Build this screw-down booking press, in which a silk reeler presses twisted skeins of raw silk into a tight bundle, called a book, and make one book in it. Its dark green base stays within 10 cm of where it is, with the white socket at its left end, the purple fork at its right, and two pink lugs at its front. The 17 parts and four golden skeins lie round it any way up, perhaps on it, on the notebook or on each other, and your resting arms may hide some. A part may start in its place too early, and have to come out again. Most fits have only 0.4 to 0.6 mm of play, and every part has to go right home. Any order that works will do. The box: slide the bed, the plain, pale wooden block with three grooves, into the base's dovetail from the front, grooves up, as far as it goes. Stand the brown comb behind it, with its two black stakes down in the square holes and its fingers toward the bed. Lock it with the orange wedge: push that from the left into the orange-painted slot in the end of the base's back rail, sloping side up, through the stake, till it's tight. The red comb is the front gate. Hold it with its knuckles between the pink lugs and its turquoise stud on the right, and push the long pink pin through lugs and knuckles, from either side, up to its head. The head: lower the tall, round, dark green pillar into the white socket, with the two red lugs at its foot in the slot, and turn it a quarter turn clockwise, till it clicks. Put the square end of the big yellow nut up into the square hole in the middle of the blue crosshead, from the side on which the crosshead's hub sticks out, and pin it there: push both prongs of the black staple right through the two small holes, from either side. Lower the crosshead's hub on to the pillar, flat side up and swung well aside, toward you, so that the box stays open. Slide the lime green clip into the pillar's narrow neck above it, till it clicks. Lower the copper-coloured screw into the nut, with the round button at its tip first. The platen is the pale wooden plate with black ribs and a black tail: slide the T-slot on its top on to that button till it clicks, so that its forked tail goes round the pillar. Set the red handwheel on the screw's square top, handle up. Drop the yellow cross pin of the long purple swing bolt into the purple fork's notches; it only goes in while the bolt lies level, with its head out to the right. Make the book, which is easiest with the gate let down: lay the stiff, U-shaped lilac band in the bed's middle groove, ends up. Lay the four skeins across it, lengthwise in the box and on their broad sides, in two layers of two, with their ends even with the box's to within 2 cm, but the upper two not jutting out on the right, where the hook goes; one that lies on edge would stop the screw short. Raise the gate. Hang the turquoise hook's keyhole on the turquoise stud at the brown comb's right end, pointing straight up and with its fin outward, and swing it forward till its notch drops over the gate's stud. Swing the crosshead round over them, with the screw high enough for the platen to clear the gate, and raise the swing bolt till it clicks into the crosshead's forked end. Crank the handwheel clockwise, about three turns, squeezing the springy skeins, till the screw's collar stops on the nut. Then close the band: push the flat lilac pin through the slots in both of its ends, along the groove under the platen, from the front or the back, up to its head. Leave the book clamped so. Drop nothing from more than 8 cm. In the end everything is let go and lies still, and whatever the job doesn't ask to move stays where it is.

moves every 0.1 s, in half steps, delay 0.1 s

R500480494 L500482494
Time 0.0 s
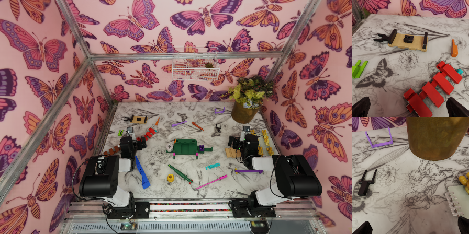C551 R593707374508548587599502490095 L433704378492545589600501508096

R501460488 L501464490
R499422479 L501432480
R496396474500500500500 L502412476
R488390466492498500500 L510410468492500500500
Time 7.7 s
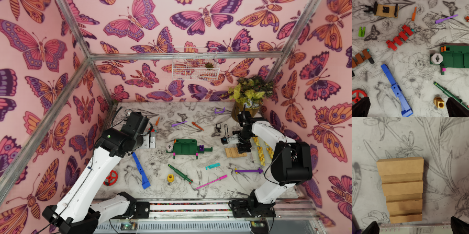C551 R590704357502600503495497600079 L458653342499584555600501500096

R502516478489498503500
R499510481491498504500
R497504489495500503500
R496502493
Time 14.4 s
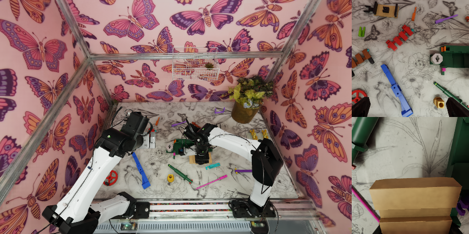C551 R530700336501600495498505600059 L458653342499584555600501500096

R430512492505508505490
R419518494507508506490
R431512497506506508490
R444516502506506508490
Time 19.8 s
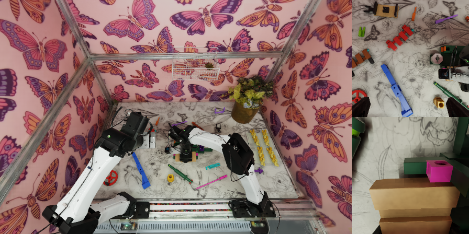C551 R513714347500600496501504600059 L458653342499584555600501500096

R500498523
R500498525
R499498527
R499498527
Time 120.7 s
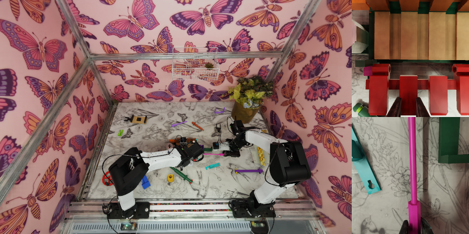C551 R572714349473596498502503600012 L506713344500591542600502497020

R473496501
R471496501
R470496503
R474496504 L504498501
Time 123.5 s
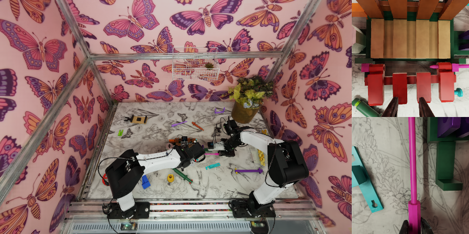C551 R565713350473596499500502600012 L509706342505589546600496495028

R503502497 L435456473512522503500
R502502499 L420480483518530503500
R502502499 L421492492522536504500
R502502499 L434494502527538501500
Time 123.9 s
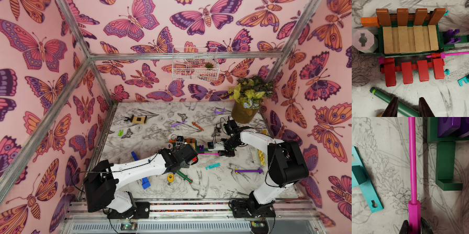C551 R565713350473596499500502600012 L502695338516584552598491484028

L447490505528542497500
R502502499 L456488501526544494500
R502502499 L460488502527546492500
R502502499 L463488499527548492500
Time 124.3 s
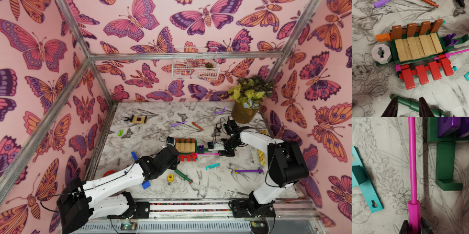C551 R565713350473596499500502600012 L492690339530573561594489468028

R502502499 L464490495527550492500
R502502499 L469488492527552492500
L474488489527556492500
L477490486527558492500
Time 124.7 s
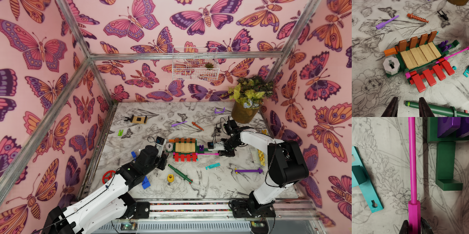C551 R565713350473596499500502600012 L483685341545560567587488452028

L480492480527560492500
L486492476527562490500
L492492473525562490500
L506494470519554490500
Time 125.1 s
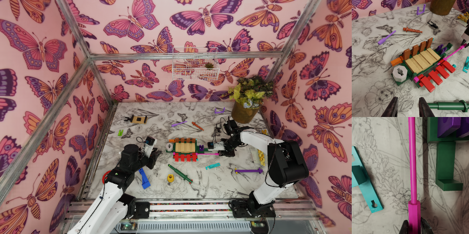C551 R564713350473596499500501600012 L474681343558547566577493437028

L512494468517550490500
L512498470513546489500
L505504474509540490500
L502506478507534489500
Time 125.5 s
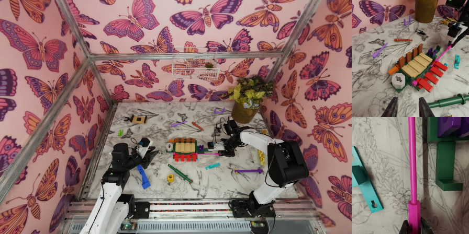C551 R564714350473596499500501600012 L472677342570538560566499425028

L508504475506530491500
L506498477506526491500
L503498480506526491500
L496498483504524491500
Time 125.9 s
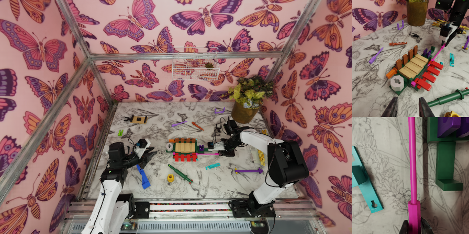C551 R564714350473596499500501600012 L471677341576533556559502419028

L500500484502522490500
L504496483500518492500
L511498482498516491500
L508498484496512493500
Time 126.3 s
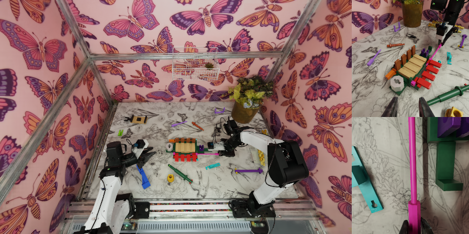C551 R565714350473596499500501600012 L470677341579531552554503416028

L507500487496510493500
L505500487494508492500
L505500489495506495500
L504500493497504495500
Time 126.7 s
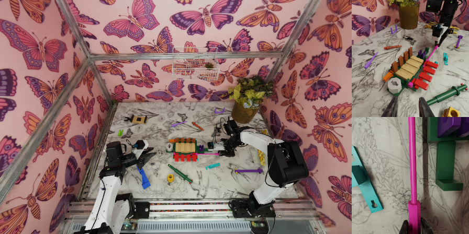C551 R565714350473596499500501600012 L470677339582530550551503414028

L503500497
hold
hold
hold
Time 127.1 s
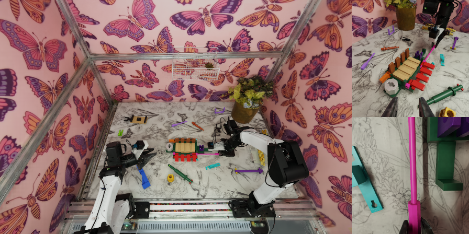C551 R565714350473596499500501600012 L471676339583529548550501413028

R496500499
R490500499
R488500499
R485500500
R479500501
R479500501
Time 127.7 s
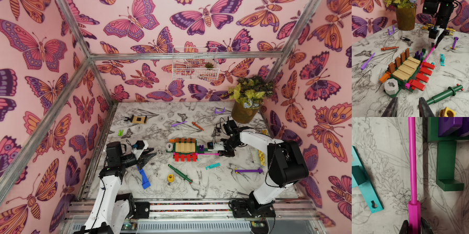C551 R564714350474597499501501600012 L471676339583529548550501413028

R477498502
R474498504
R474498504
R472498505
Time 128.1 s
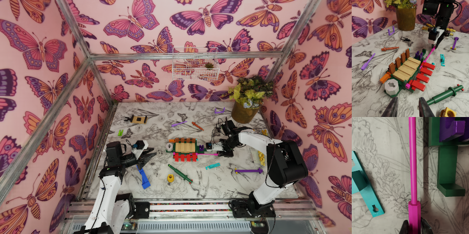C551 R563714349475597499501501600011 L471676339583528548550501413028

R470496505 L498504500
R469496507500500506500 L498504500
R464494505500498508500 L498504500
R457492506499498510500
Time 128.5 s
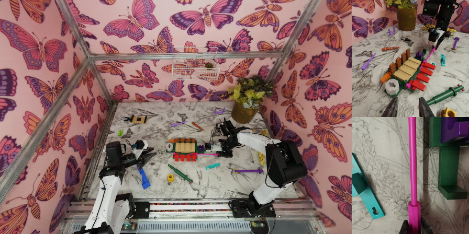C551 R562714349478597499502501600012 L471676339583528548550501413028

R457492507499498510500 L500504498
R451492506499498512500
R447490507500498515500
R447490507500496516500 L500504498
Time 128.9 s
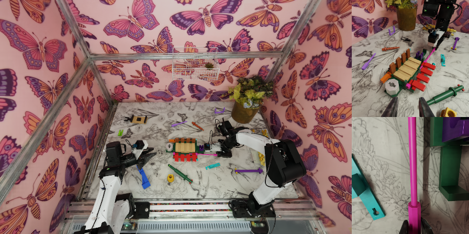C551 R562715349481598499503502600012 L471676339583528548550501413028

R500500500500500500500
R500500500
hold
R496498501
R502496500502500500500
R506494501502500499500
R500494500
R492494500
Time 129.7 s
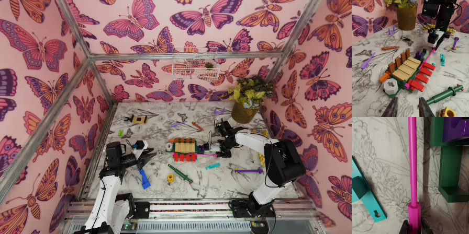C551 R562715348482598499503502600012 L471676339583529548550500413028

R490494499
R485494500
R479494501
R481492503
R474492504
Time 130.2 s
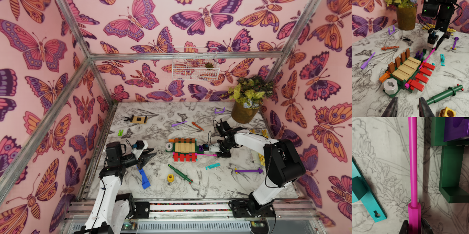C551 R561715348484599499504501600012 L471677339583529548550500413028

R468492504
R468492504500500506500
R462490505500498508500
R455490505499498510500
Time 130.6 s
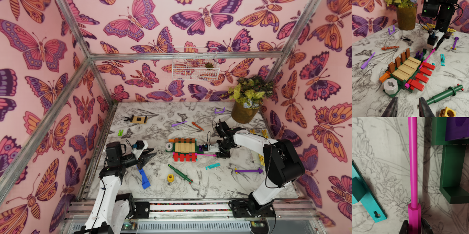C551 R561715348487599500504501600012 L471677339583529548550501413028

R455490505499498512500
R449490507498498514500
R445492506498496516500
R443492506500496516500
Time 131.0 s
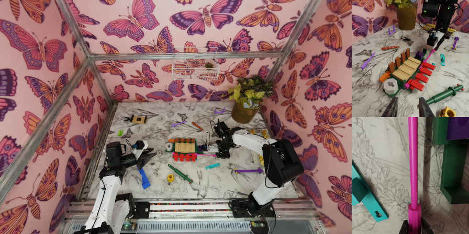C551 R561715348490599499505501600012 L471677339583529548550501414028

R440490507502496517500
R437488511501496519500
R437488511501496519500
R433488512501494521500
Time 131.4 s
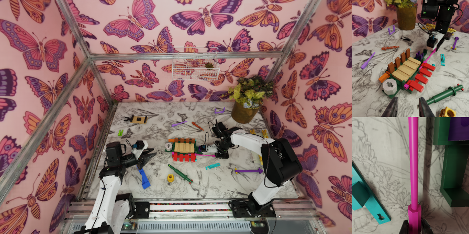C551 R560715347492600498506502600012 L471677339583529548550501414028

R500500500500500500500
R500500500
hold
R496498501
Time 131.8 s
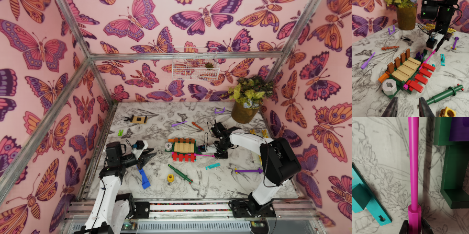C551 R560715347493600498506503600012 L471677339583529548550501414028

R496498501
R500494502500500498500
R506490501501500496500
R501490502
R493490502
R487490503
R483490504
R483490504
R478492505
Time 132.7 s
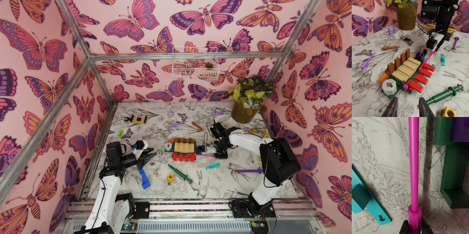C551 R560715347495600499506502600012 L471677339583529548550501414028

R472492505
R472494505
R467494506
R463494507
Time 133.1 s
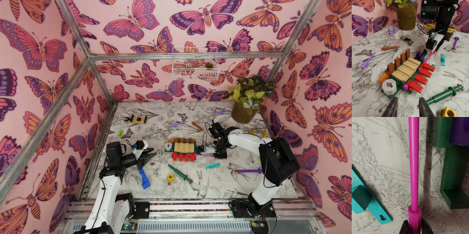C551 R559715347498600499507501600012 L471677339583529548550501414028

R463494507500498506500
R459496508500498506500
R454496509500498508500
R452494508501498511500
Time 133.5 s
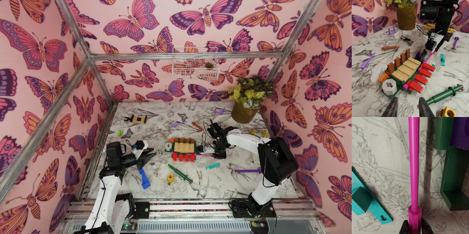C551 R559714347501600499507501600012 L471677339583529548550501414028

R449496507501498513500
R442494508500498515500
R442494508500496516500
R438494509500496516500
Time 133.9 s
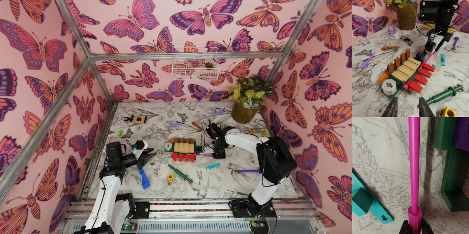C551 R558714346504600498508502600012 L471677339583529548550501414028

R435494512501496519500
R435494512501496519500
R431492513503496521500
R426492514503496521500
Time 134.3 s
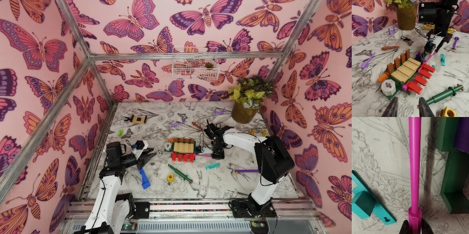C551 R557715346505600497509503600011 L471677339583529548550501414028

R426492516505496522500
R423492517504496524500
R423492519504496524500
R425492520504494524500
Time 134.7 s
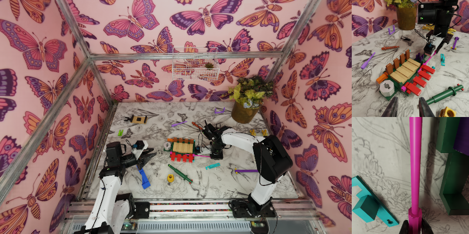C551 R556715345506600496509503600011 L471677339583529548550501414028

R420492521506494524500
R418492522506494526500
R420492523506494526500
R417492524508494527500
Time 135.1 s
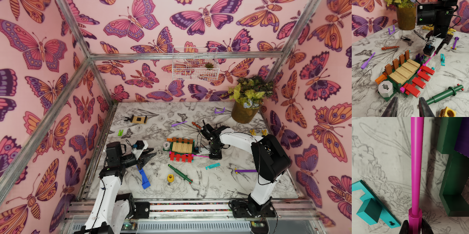C551 R554715345508600495509504599011 L471677339583529548550501414028

R413490525508494527500
R415490526508494527500
R413490527510494527500
R412490529509494529500
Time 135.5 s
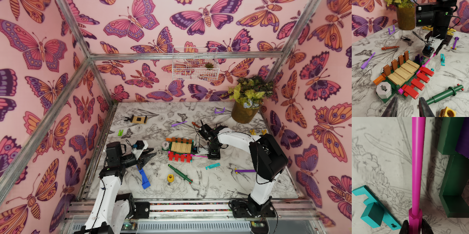C551 R552715345508600494509505599011 L471677339583529548550501414028

R414490528509494529500
R412490529509494529500
R408490530509494529500
R410490530509494529500
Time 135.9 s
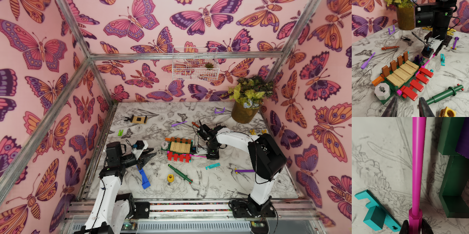C551 R551715345509599494509505599011 L471677339583529548550501414028

R408490530511494530500
R408490530511494530500
R410490529511494530500
R408490530509494529500
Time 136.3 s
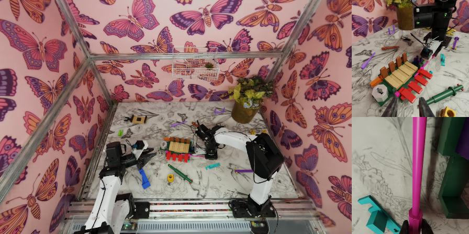C551 R549715345509599494510505599011 L471677339583529548550501414028

R407490532511494530500
R410490530511494530500
R408490530510494532500
R405490531510494532500
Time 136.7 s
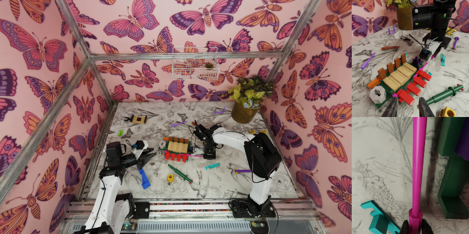C551 R547715345509599494510505599011 L471677339583529548550501414028

R407490532511494530500
R403490531510494532500
R401490530510494532500
R406490529510494532500
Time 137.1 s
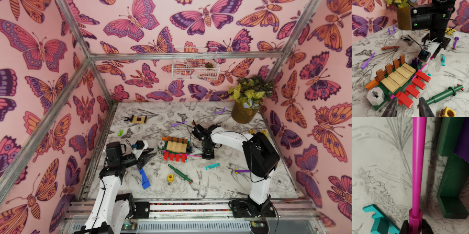C551 R545714345509599494510505599011 L471677339583529548550501414028

R410490529510494532500
R414490528510494532500
R416490528510494532500
R416490528509494531500
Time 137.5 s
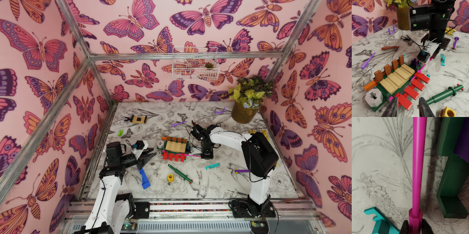C551 R544714345509599494510505599011 L471677339583529548550501414028

R416490528510494532500
R418490529510494532500
R418492529510494532500
R418492529510494532500
R418492529510494532500
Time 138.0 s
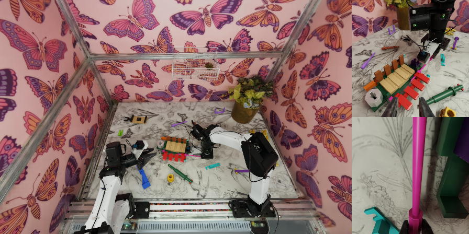C551 R543714346509599494510505599011 L471677339583529548550501414028

R421492527510494532500
R425492526509494529500
R427492527509494529500
R430492525509494529500
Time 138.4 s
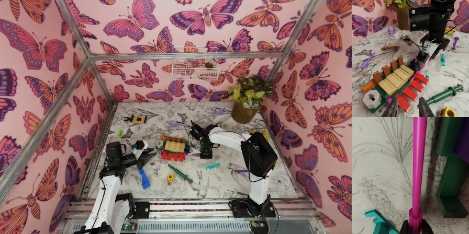C551 R542714346509599495509505599012 L471677339583529548550501414028

R434492524509496529500
R445492521508496525500
R456492520505498520500
R464492518506498518500
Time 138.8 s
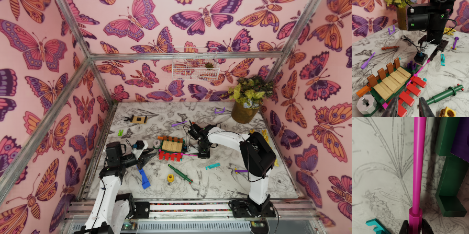C551 R538714347503600496508504600012 L471677339583529548550501414028

R471494515506498516500
R478494513505498512500
R487494511504498507500
R494494509
